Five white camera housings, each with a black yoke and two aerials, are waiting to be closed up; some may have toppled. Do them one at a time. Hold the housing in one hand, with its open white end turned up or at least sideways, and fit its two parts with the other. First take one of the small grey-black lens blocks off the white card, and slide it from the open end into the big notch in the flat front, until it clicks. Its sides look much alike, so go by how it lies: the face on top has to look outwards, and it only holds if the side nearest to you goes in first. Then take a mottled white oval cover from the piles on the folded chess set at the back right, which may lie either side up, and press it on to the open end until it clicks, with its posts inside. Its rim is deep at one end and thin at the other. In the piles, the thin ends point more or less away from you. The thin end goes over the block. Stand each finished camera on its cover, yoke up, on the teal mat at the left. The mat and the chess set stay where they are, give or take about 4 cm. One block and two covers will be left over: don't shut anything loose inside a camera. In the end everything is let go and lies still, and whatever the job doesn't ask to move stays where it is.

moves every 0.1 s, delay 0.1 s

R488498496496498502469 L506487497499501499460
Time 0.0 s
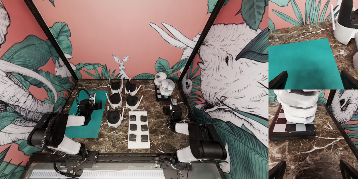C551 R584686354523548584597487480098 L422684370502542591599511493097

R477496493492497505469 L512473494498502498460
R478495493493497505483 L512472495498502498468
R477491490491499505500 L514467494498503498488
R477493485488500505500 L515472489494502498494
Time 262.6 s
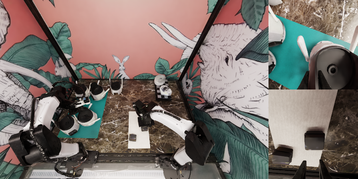C551 R524682310500600496599501513024 L414669334532591524539510408017

L513514474487500494490
L512513475488500494490
L512514474487500494490
L513513473487500494490
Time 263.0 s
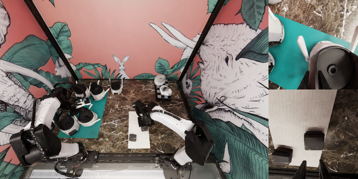C551 R524682310500600496599501513024 L414672334532591524539511408017

L513510473487500494490
L513508474487500494490
L513508473487500494490
L513508473487500493490
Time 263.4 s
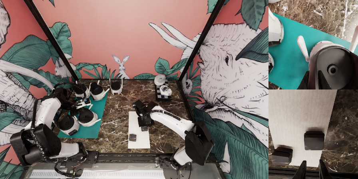C551 R524682310500600496599501513024 L414673334532591525538511408017

L513507473487500494490
L513507474487500494490
L513507474487500494490
L511507474487500494490
L508500483491500496490
L504493491495500498490
L505488489493500498490
L505483487492500499490
L506481486491500499490
L505482487492500500490
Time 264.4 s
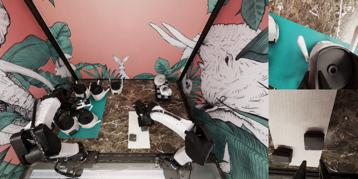C551 R524682310500600496599501513024 L415672331534592520538506408017

L505488487491499500490
L504492485490499499490
L503496489492499500490
L501497494495499500490
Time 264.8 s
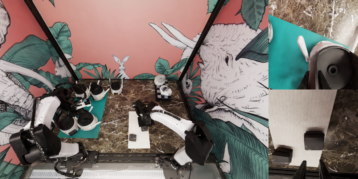C551 R524682310500600496599501513024 L417671327535593513538499407017

L500500498
L500504499
L500504499499499501490
L500505499
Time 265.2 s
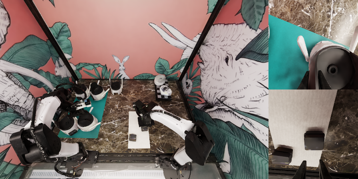C551 R524682310500600496599501513024 L417672327535593512538497407017

L499505500
L499504501
L499504500
L499504500
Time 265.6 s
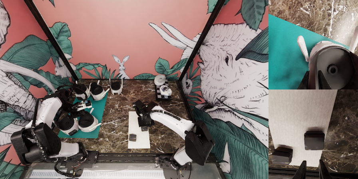C551 R524682310500600496599501513024 L417674326535593512538497408017

L500502500
hold
hold
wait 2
L500500494496499501530
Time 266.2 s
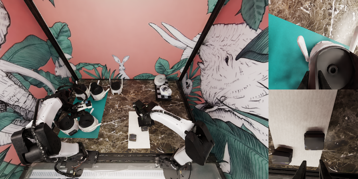C551 R524682310500600496599501513024 L417675327535593512538497408017

L501500488494500500530
L501500488494500500524
L500500489495500500500
L494485490496500501500
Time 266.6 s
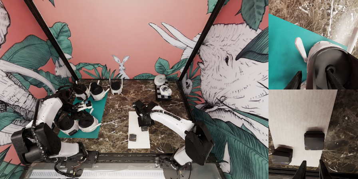C551 R524682310500600496599501513024 L417675325535593510539495408045

L488469490497500501500
L487450499501497502500
L489440506504493502500
L503443513507488501500
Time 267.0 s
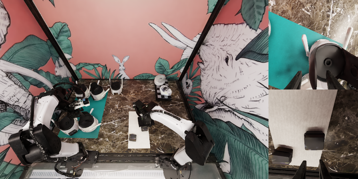C551 R524682310500600496599501513024 L415666326534593513541497409045

L515448518508483499500
L525451524510479496500
L531449530512476494500
L529454533511475493500
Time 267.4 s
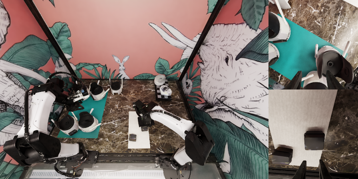C551 R524682310500600496599501513024 L419651333531592525553505415045

L526461535510475492500
L521467535509476493500
L518478539506476496500
L516486544504476498500
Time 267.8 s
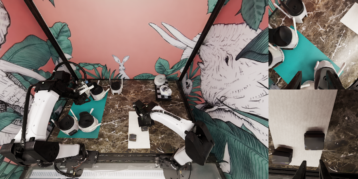C551 R524682310500600496599501513024 L430641342532587537568506427045

L515493549502475499500
L510501551500475502500
L507504551501476504500
L504506551501476506500
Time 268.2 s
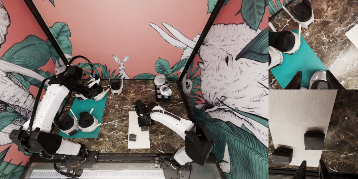C551 R524682310500600496599501513024 L438642354525589539581503441045

L499502538502481505500
L499502538503482505500
L499504540503481506500
L503507546503480506500
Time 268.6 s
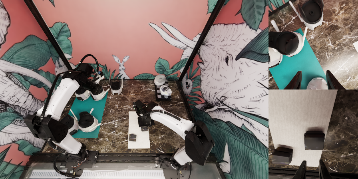C551 R524682310500600496599501513024 L441647364515591538589504455045

L501506537503485505500
L500506537503483504500
L501502539505481503500
L504501544506480502500
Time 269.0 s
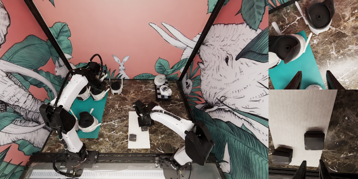C551 R524682310500600496599501513024 L444652374507592538595506468045

L507507544506479499500
L507508545507478497500
L505503540507480497500
L504503539509483496500
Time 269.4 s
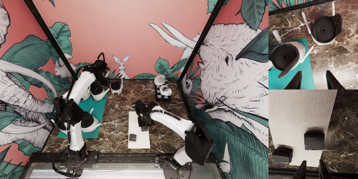C551 R524682310500600496599501513024 L448656386502592540599504486045

L502504534508486497500
L500506530508489497500
L501504530508491498500
L500501525507493499500
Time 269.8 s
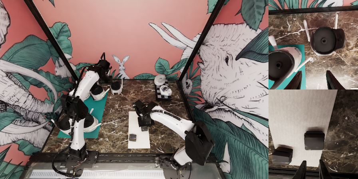C551 R524682310500600496599501513024 L450660394502590543600499498045

L498501522506495500500
L497501519506496501500
L496502517505497502500
L495503517505498502500
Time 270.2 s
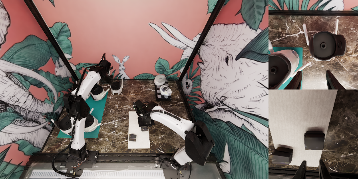C551 R524682310500600496599501513024 L451662397502589545600497501045

L495506516504498503500
L494506516504498503500
L494506515504498503500
L493504513504498503500
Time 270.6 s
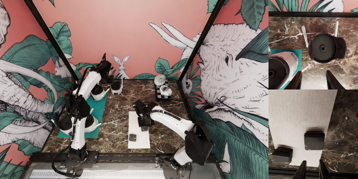C551 R524682310500600496599501513024 L452663399503589546600496502045

L493503512503498503500
L493503510503498503500
L493502510503498503500
L492502510503498503500
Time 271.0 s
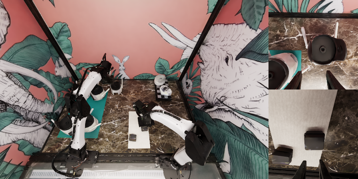C551 R524682310500600496599501513024 L452664400503588546600496502045

L492502509502498503500
L494502507502499503500
L496501505
L497497504
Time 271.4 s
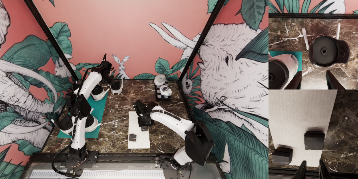C551 R524682310500600496599501513024 L451665401501588547600498502045

L498496503
L498496501
L499497501
L499497500
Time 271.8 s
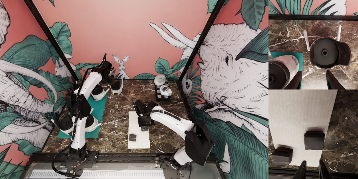C551 R524682310500600496599501513024 L451665402500588548600499503045

L499497500
L499497500
L499497500
L500497500
